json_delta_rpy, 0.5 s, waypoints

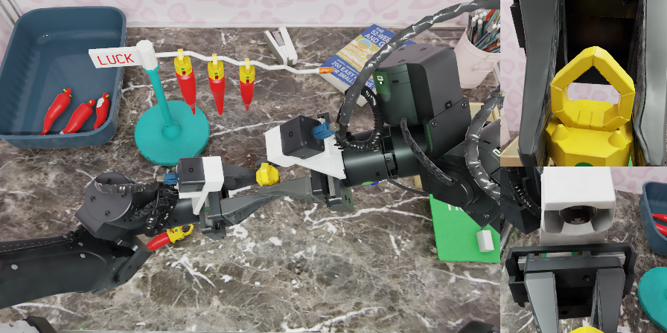R 204 -16 290, -1 90 -43, 98 9 16, 26. L 210 -20 250, 14 -97 20, -98 -17 -11, 23. Camera -2 3 716, 46 1 -89, 1 -100 0

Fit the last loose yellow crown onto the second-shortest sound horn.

{"right": {"position": {"x": 8.0, "y": 0.1, "z": -2.0}, "rotation": {"roll": 3.0, "pitch": -2.4, "yaw": -19.8}, "grip": 0.01}, "left": {"position": {"x": 7.8, "y": 12.1, "z": 14.0}, "rotation": {"roll": -5.1, "pitch": 2.7, "yaw": 21.0}, "grip": 0.00}}
